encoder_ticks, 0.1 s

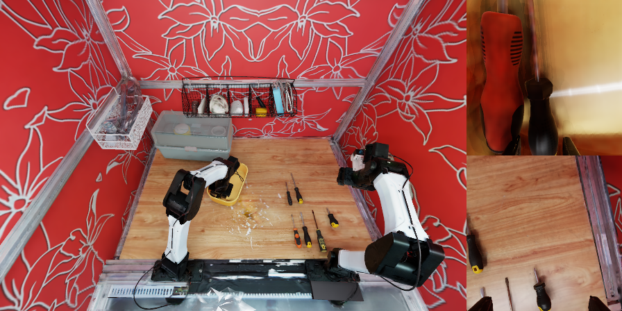R joints -16 77 75 -63 -2 -3, 292 -394 215, 41 -11 -91, -24 -97 1, 70. L joints -29 117 82 -59 -10 -13, 329 158 32, 2 19 -98, -29 -94 -19, 32. Camera -124 78 890, 64 1 -77, 0 -100 -1
1867,2920,2897,1327,2026,2014,70,1723,3382,2987,1375,1937,1903,32

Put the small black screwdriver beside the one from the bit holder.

1867,2920,2897,1327,2026,2014,70,1723,3401,2983,1387,1942,1901,33
